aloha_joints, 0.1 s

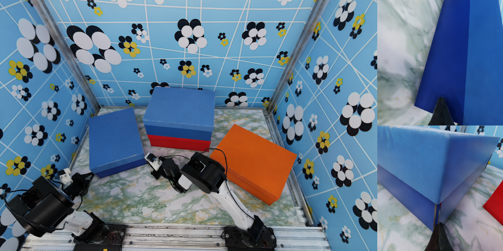R joints 54 139 61 65 -4 -7, 327 157 24, 52 82 -22, 85 -52 9, 0. L joints 58 81 16 7 60 -21, 241 413 57, 87 -24 -43, 34 -35 87, 0. Camera -120 -68 873, 64 2 -77, 2 -100 -1
[1.013, 1.422, 0.284, 0.123, 1.050, -0.362, 0.00, 0.935, 2.418, 1.066, 1.133, -0.068, -0.114, 0.00]

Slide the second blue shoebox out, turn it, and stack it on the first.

[1.034, 1.374, 0.266, 0.009, 1.064, -0.293, 0.00, 0.962, 2.365, 1.051, 1.144, -0.100, -0.123, 0.00]
